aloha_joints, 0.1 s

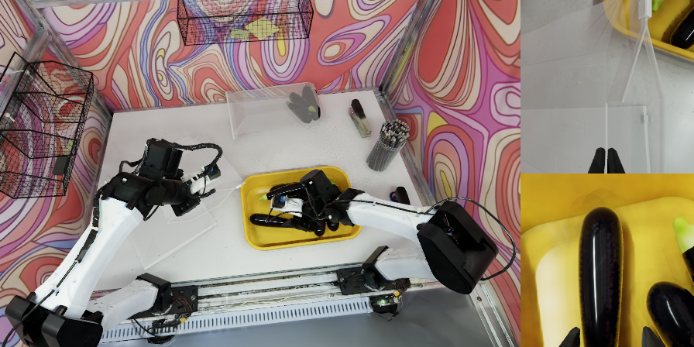R joints 36 75 31 -13 -24 -34, 196 -78 46, 16 61 -77, 97 -23 1, 45. L joints -26 66 63 -60 6 41, 238 171 188, 36 -30 -88, -89 -41 -23, 1. Camera -114 14 865, 50 -3 -86, -10 -99 -3
[-0.449, 1.146, 1.105, -1.046, 0.112, 0.724, 0.01, 0.628, 1.315, 0.535, -0.232, -0.415, -0.601, 0.50]

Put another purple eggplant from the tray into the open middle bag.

[-0.373, 1.315, 1.358, -1.213, 0.291, 0.767, 0.00, 0.646, 1.352, 0.499, -0.179, -0.401, -0.574, 0.51]
